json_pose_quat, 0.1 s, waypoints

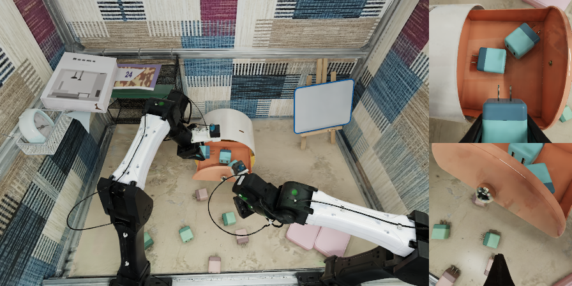R 220 -21 209, 57 29 -77, 45 -89 0, 0. L 363 100 248, 4 -53 -85, -100 3 -6, 41. Camera -117 74 885, 63 -2 -77, -3 -100 0
{"right": {"position": [0.220, -0.021, 0.209], "rotation": [0.078, -0.915, -0.220, -0.328], "gripper": 0.000}, "left": {"position": [0.363, 0.100, 0.248], "rotation": [0.177, 0.665, -0.694, 0.211], "gripper": 0.041}}

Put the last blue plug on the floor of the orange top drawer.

{"right": {"position": [0.222, -0.019, 0.214], "rotation": [0.089, -0.908, -0.202, -0.355]}, "left": {"position": [0.351, 0.089, 0.248], "rotation": [0.204, 0.652, -0.699, 0.210], "gripper": 0.031}}
